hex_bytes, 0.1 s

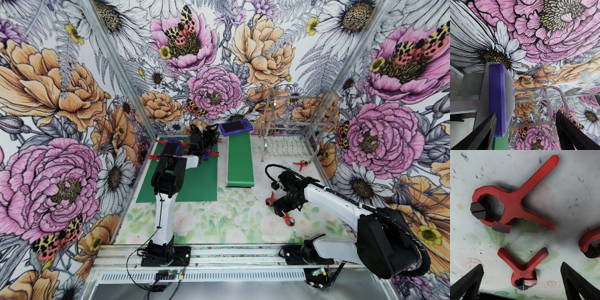R 298 753 258, -1 100 0, 89 0 45, 92. L -44 596 666, 58 -10 81, -3 -99 -10, 70. Camera 796, 0 76 65, 100 0 0

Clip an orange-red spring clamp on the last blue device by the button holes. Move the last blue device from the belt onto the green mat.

8008008008008008000118017F080080F8027FA3DC
